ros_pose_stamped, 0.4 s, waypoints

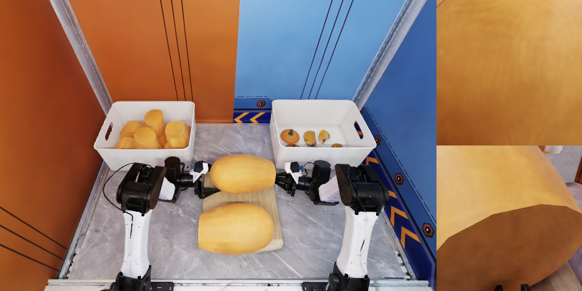R 403 -162 44, 28 95 -12, 96 -28 2, 15. L 389 70 62, 8 -99 -8, -99 -8 -9, 93. Camera -129 57 873, 65 1 -76, 0 -100 -1
right_pose: {position: {x: 0.4034, y: -0.1622, z: 0.0441}, orientation: {x: -0.596, y: -0.453, z: -0.534, w: 0.392}}
right_gripper: {position: 0.0145}
left_pose: {position: {x: 0.3888, y: 0.0697, z: 0.0616}, orientation: {x: 0.517, y: -0.521, z: 0.520, w: 0.437}}
left_gripper: {position: 0.0932}

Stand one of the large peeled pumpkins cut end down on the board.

right_pose: {position: {x: 0.3910, y: -0.1448, z: 0.0650}, orientation: {x: -0.544, y: -0.494, z: -0.541, w: 0.409}}
right_gripper: {position: 0.0137}
left_pose: {position: {x: 0.3869, y: 0.0608, z: 0.0965}, orientation: {x: 0.481, y: -0.542, z: 0.542, w: 0.426}}
